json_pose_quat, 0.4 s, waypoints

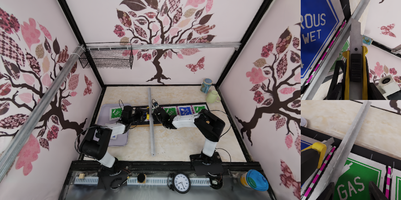R 359 -18 73, 77 24 -59, 33 -94 5, 54. L 337 54 117, 48 -80 -36, 46 -12 88, 40. Camera -148 54 902, 61 -4 -79, -10 -99 -3
{"right": {"position": [0.359, -0.018, 0.073], "rotation": [0.055, -0.877, -0.157, -0.451], "gripper": 0.054}, "left": {"position": [0.337, 0.054, 0.117], "rotation": [0.561, 0.747, 0.352, 0.056], "gripper": 0.040}}

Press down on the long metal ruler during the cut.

{"right": {"position": [0.361, -0.012, 0.077], "rotation": [0.072, -0.872, -0.166, -0.454], "gripper": 0.055}, "left": {"position": [0.340, 0.054, 0.121], "rotation": [0.571, 0.738, 0.355, 0.064], "gripper": 0.000}}
